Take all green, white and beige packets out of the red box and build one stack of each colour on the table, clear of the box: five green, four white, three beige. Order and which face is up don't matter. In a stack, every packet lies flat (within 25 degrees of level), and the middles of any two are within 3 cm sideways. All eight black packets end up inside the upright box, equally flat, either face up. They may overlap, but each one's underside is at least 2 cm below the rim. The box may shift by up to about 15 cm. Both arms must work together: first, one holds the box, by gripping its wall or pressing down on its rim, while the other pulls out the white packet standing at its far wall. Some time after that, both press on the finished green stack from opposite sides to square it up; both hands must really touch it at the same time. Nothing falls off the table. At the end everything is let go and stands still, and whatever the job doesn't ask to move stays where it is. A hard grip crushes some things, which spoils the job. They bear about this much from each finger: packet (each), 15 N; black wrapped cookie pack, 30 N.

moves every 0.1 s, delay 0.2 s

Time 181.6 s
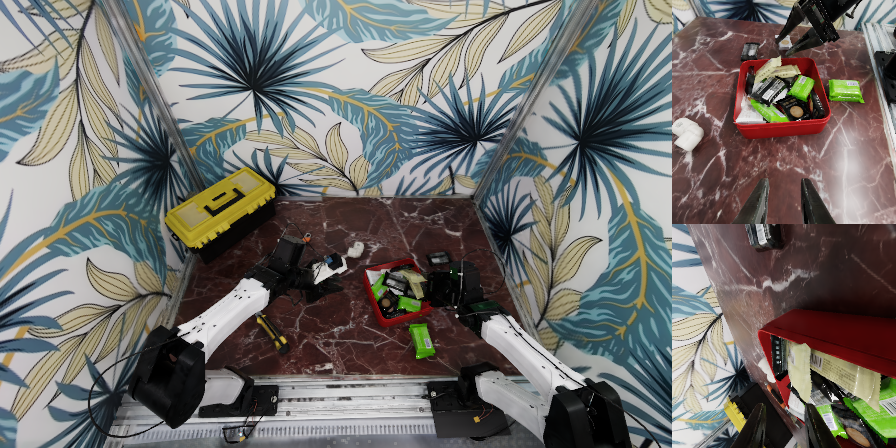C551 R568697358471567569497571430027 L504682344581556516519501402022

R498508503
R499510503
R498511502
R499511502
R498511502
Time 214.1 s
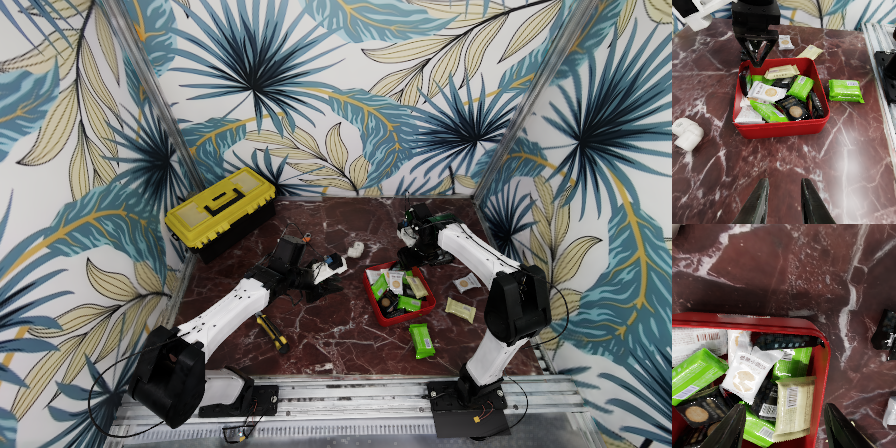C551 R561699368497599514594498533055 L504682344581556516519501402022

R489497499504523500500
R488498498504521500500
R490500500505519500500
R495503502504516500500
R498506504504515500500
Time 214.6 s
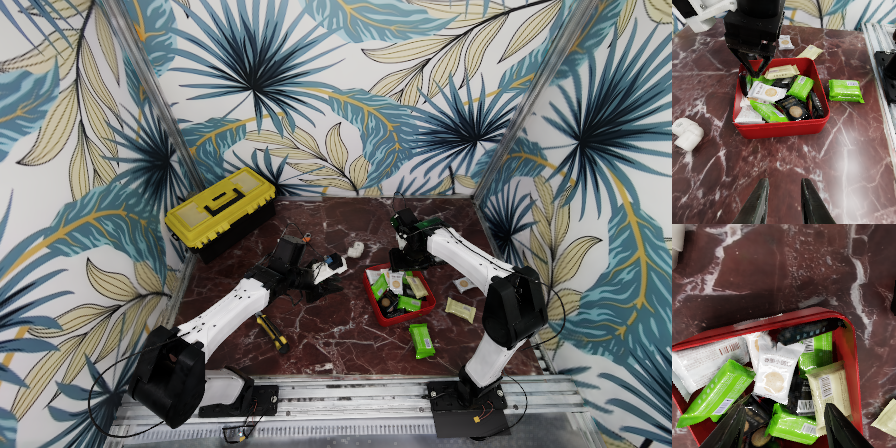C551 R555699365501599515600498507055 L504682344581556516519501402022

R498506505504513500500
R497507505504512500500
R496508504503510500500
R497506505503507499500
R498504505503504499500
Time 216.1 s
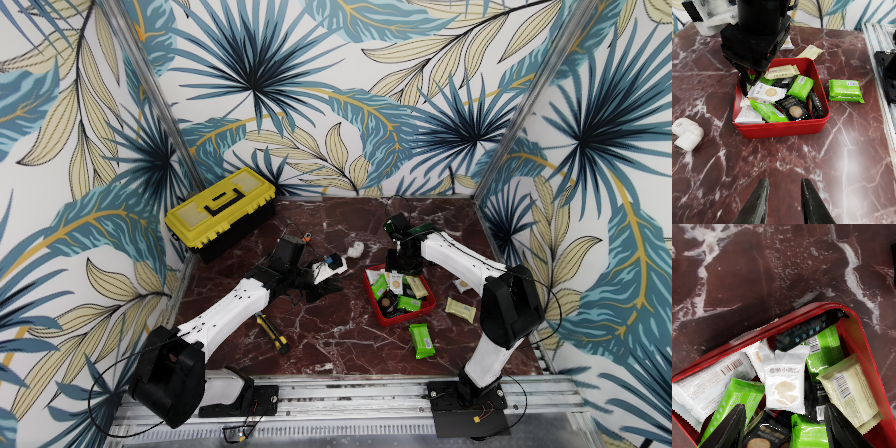C551 R553703366504598518599498486055 L504682344581556516519501402022

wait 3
R500503500
R500506500
R500507500499500500500
R499508500
R499508501498500500500
R499507500
R499508500
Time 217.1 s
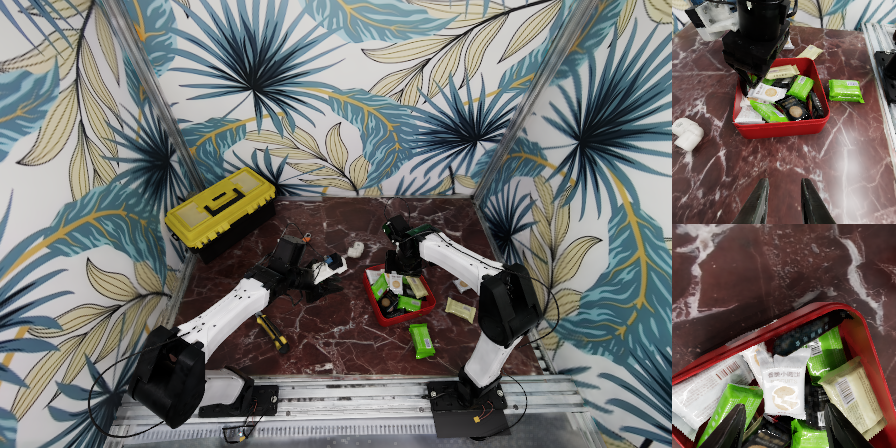C551 R553705366505598517599497486055 L504682344581556516519501402022

R498508500498500500500
R498508500
R498509500
R498507501
R498506500499500501500
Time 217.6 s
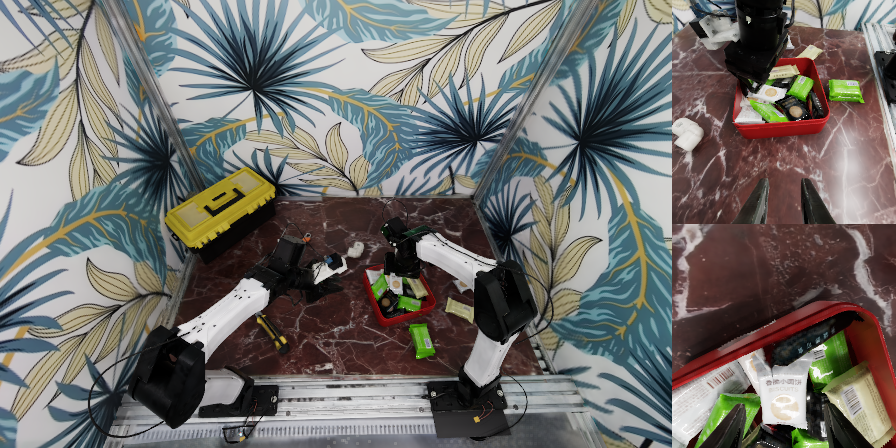C551 R553709366506599515599496486055 L504682344581556516519501402022

R498508500
R498509500
R498508499
R498508499
R498509499
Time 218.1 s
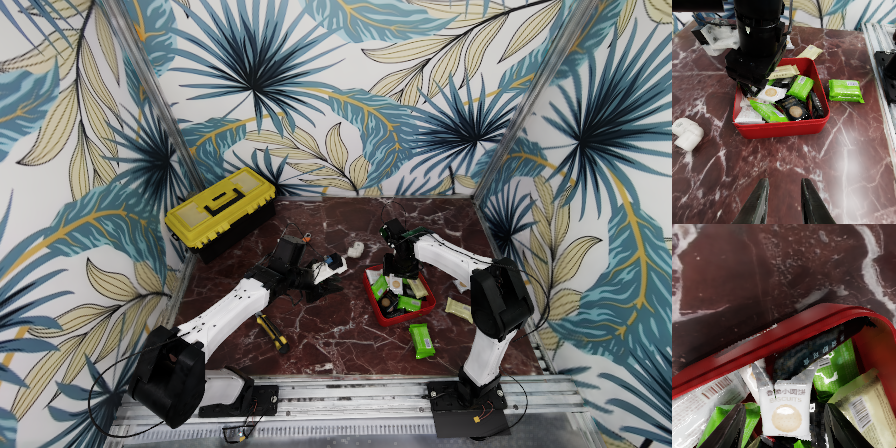C551 R552711366507599514599495486055 L504682344581556516519501402022

R498508499
R498509500
R498509500
R498508500
R499509500
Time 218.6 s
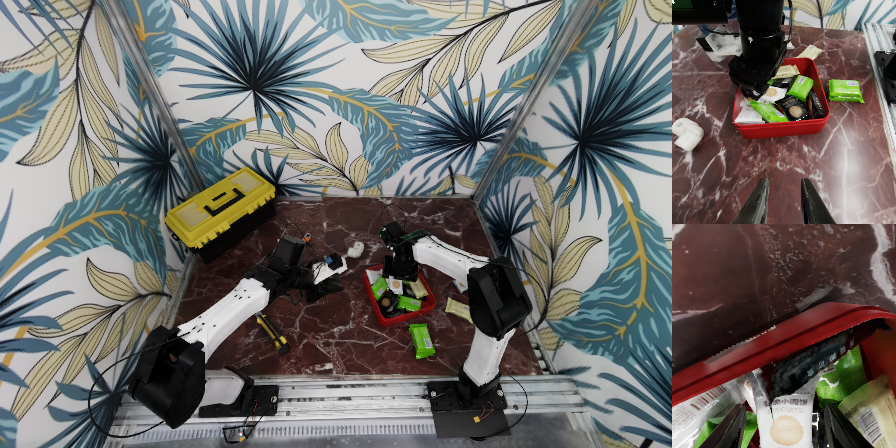C551 R553714366507599514599495487055 L504682344581556516519501402022

R499509500
R499507499
R499505500
R498503500
R499502500
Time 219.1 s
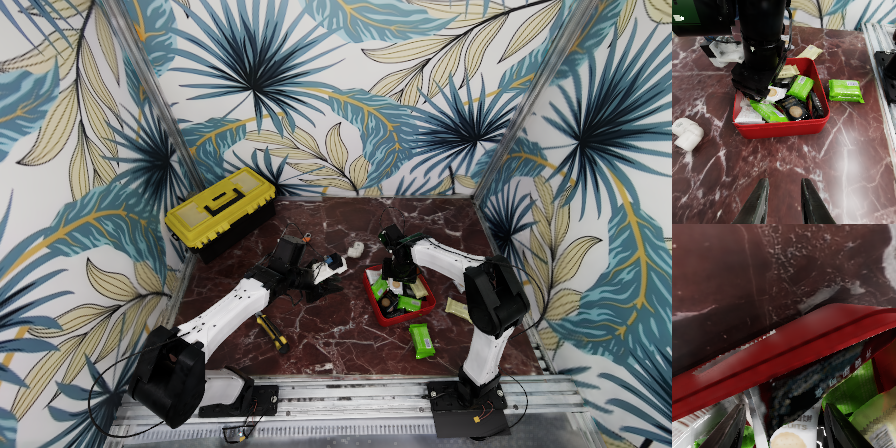C551 R553717366507599514599495487055 L504682344581556516519501402022

R499502499499500501495
R499502499499500501495
R499502498498500501495
R499501498499500501495
R499500499499500501495
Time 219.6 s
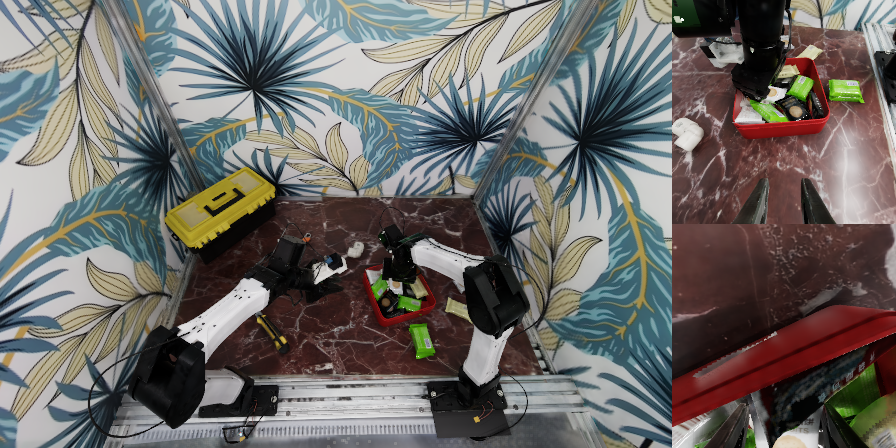C551 R552718366506599514599496486050 L504682344581556516519501402022

R499500499499500501495
R500500499499500501495
R500500499499500500495
R500500500499500500495
hold
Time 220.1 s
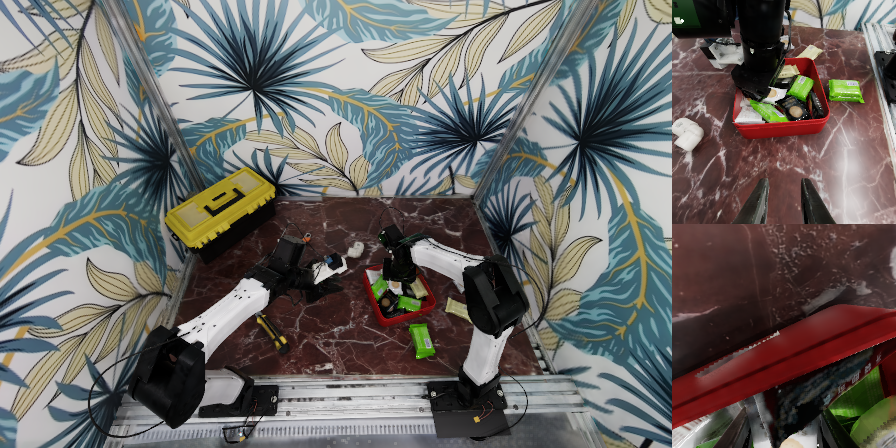C551 R552718366506599514599496487042 L504682344581556516519501402022

hold
R500499500500500500508
hold
hold
hold
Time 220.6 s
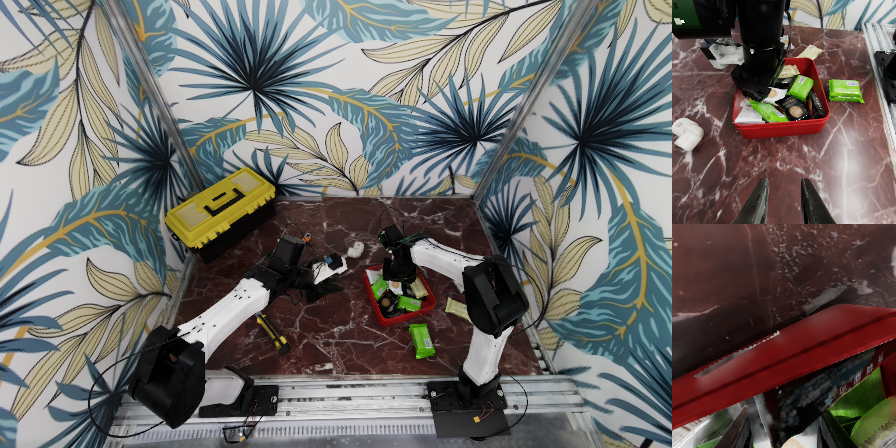C551 R552718366506599514599496487041 L504682344581556516519501402022

R499490497
R497480495
R498458496
R497437498
R503429499503507501500
R511430496504513500500
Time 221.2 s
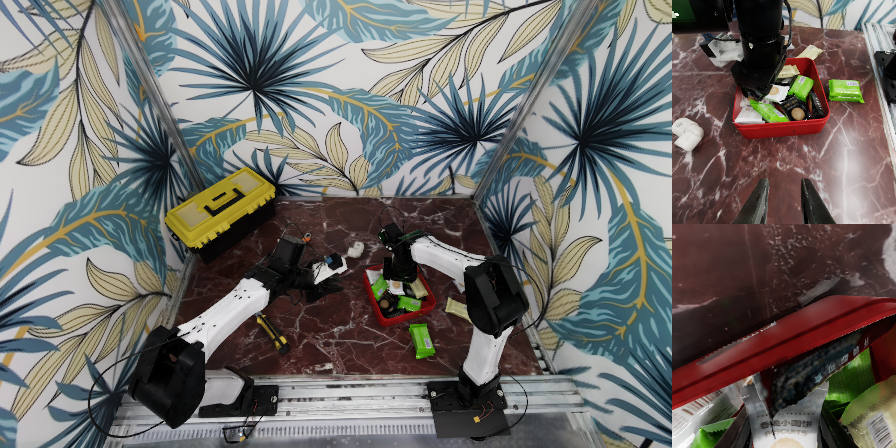C551 R552714365507599511599495486041 L504682344581556516519501402022

R528455491502518499500
R542477490500521498500
R546490492500520497500
R548495494502520497500
R546496496504518497500
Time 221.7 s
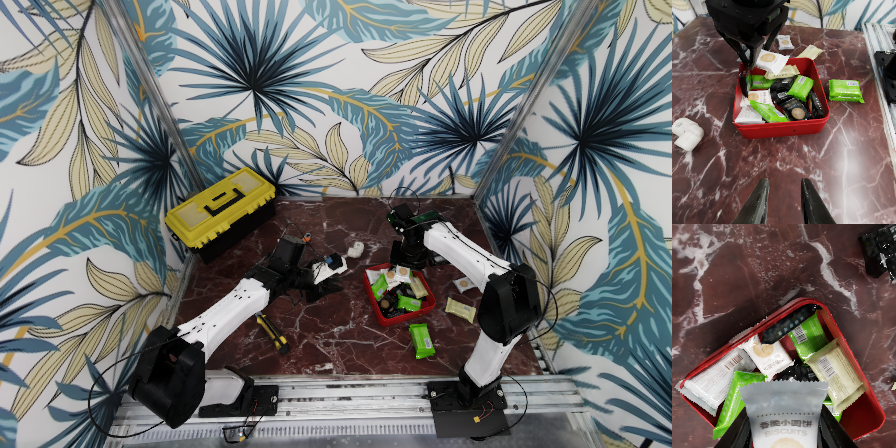C551 R555696366506599512596498474041 L504682344581556516519501402022

R546495498505517498500
R548494502506518498500
R548494504507518497500
R545495503507517497500
R545496503507517497500
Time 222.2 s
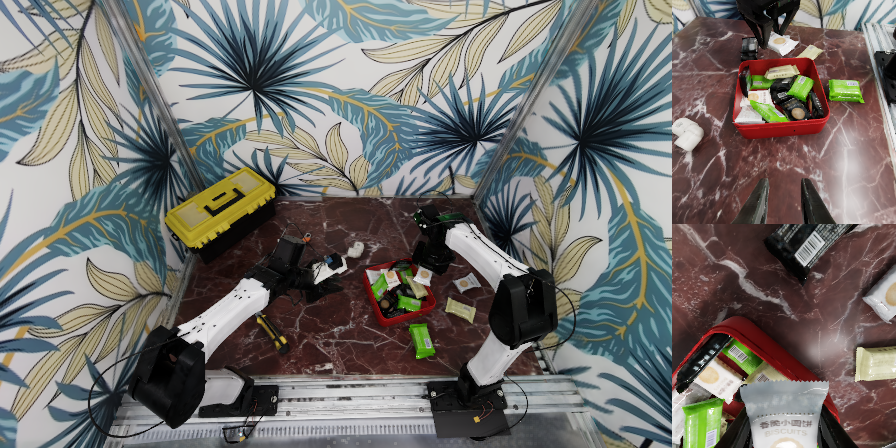C551 R575698364510599506586494449041 L504682344581556516519501402022

R547495503507518496500
R546495504508517496500
R547495503507517496500
R547496503507517496500
R546496503507517495500
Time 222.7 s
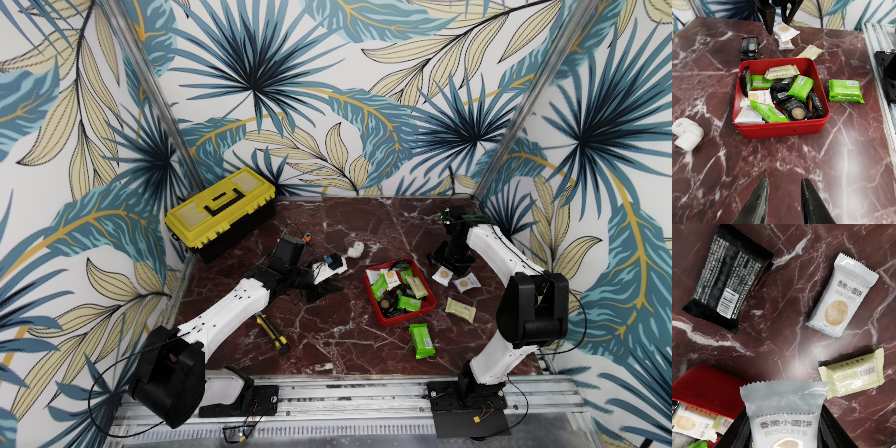C551 R592700365512599504571494430041 L504682344581556516519501402022

R546500503506518495500
R546504502505519495500
R541506502504517495500
R532516502503516495500
R523521503503515495500
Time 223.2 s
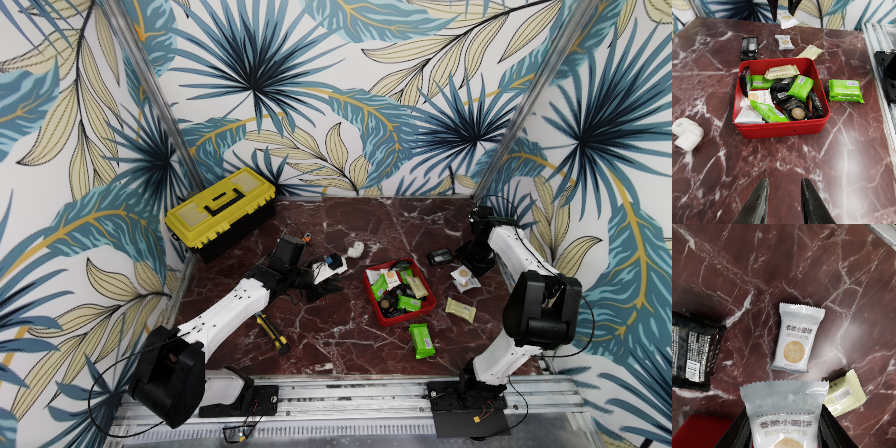C551 R607700366514599505555496416041 L504682344581556516519501402022

R518523502503515496500
R517520503503514495500
R515516504504510495500
R512513504504507495500
R510511503503505495500
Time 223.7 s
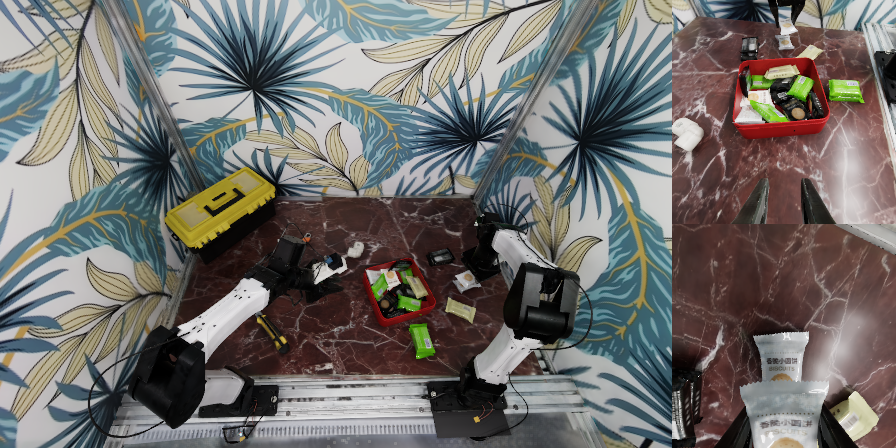C551 R614709366515599502538496407041 L504682344581556516519501402022

R509509503502504495500
R509509502502503495500
R509509501502503495500
R508510500502502495500
R508507501502502496500
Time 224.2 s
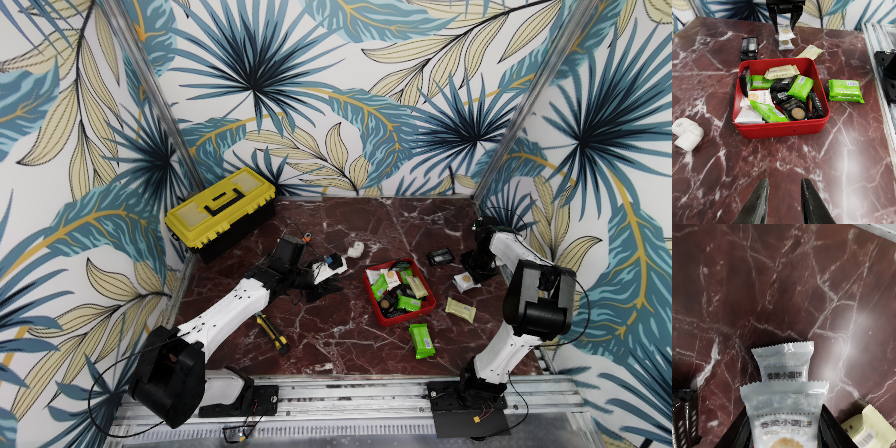C551 R615713366516599502534497406041 L504682344581556516519501402022

R508504501502502496500
R508501501502502496500
R508500500501502496500
R508500499501502496500
R508500499501502496500
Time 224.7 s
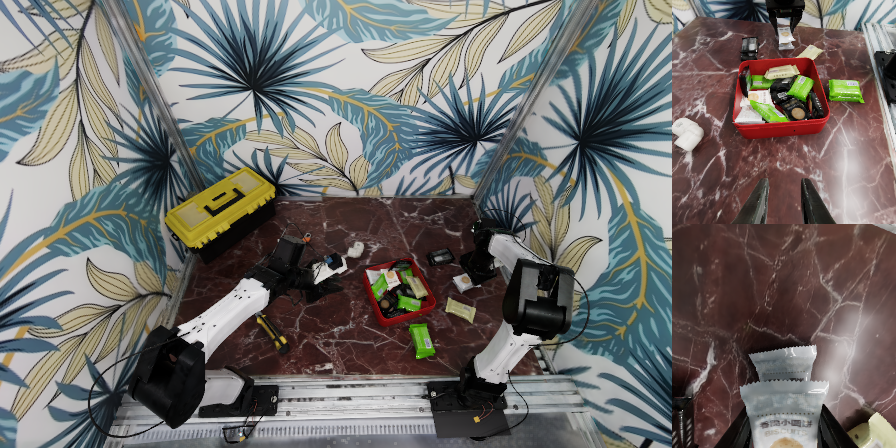C551 R615715367516599503533498406041 L504682344581556516519501402022

R507501499501501496500
R505499500501501497500
R503498501
R502497501
R501498501
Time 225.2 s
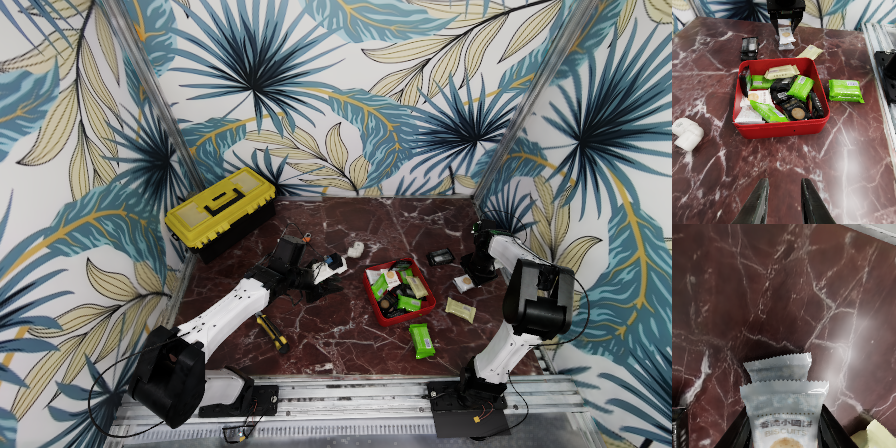C551 R617716366519598503532497405041 L504682344581556516519501402022

R500498501
R499498500
R499498500
R499498500
R499498500
R499498500
R499498500
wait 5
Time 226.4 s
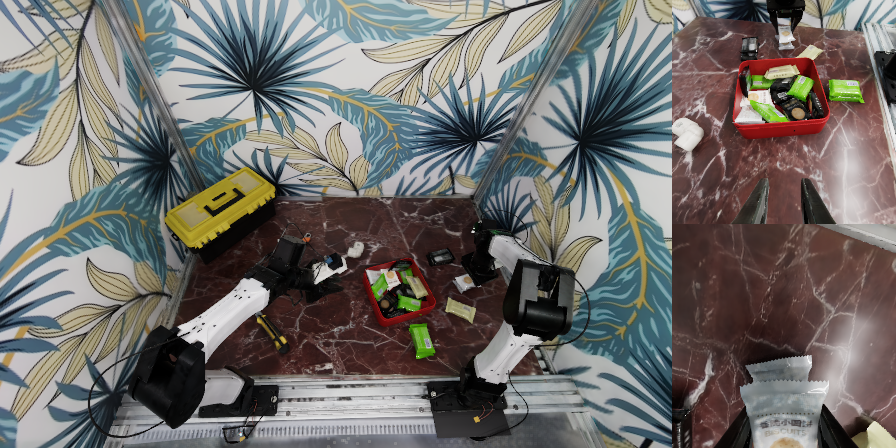C551 R617715367520598504532498405041 L504682344581556516519501402022

hold
R499503500499500502500
R499505500498499504500
R499508500497499506500
R499510500497499507500
R499509501497499506500
R498508502497499505500
R498507503498498504514
R498506503498498503513
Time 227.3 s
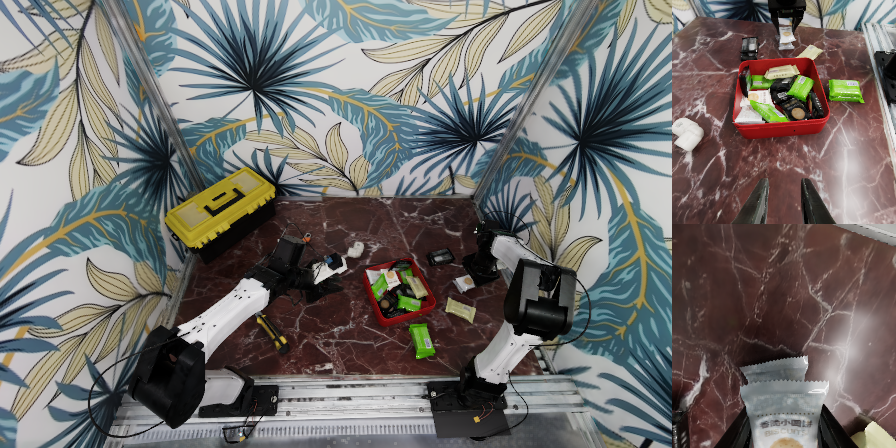C551 R618716366516599503530498405041 L504682344581556516519501402022

R499506503498498503507
R499506503498499503500
R499506502498499502500
R499504500
R499487500499499501532
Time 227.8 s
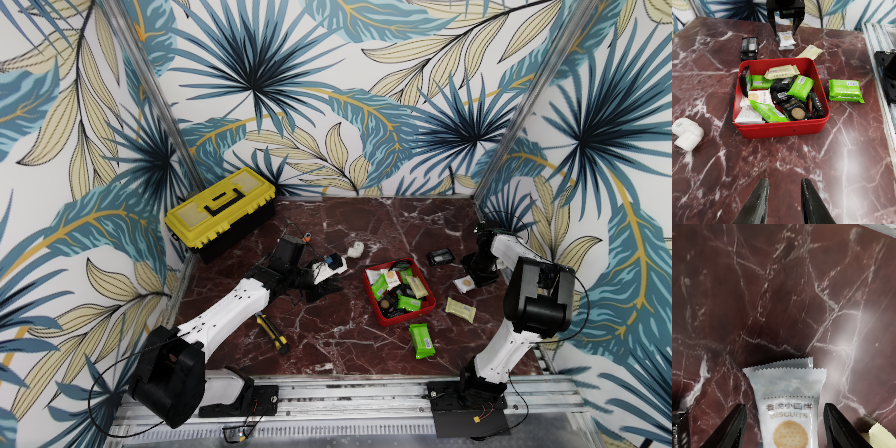C551 R617717367514599502531497405054 L504682344581556516519501402022

R498472500499500500532
R485468499499500500516
R471471494
R460474489497501500500
R454475490
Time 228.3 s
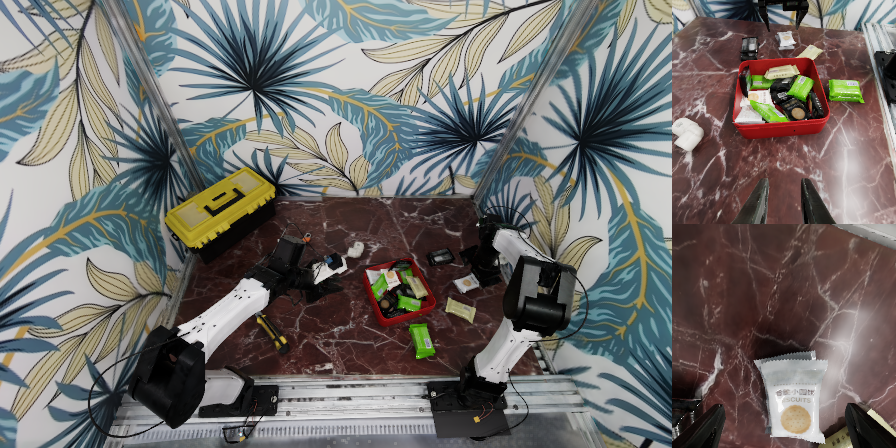C551 R616712368513599500532496405085 L504682344581556516519501402022

R456476491499503499500
R458477491499505499500
R472482493500505498500
R472482493500505498500
R469481491500505498500
